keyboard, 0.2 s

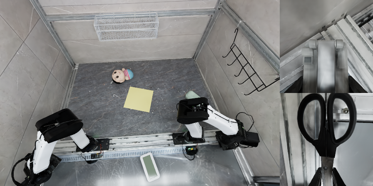R 489 822 168, 22 98 0, 10 -2 -99, 16. L -517 826 58, -48 82 30, 50 -2 86, 65. Camera 871, 0 84 54, 100 0 0

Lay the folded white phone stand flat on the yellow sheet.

R> r17 w19 k1 l5 x16 L> d4 r8 w19 i1 e2 l1 x42
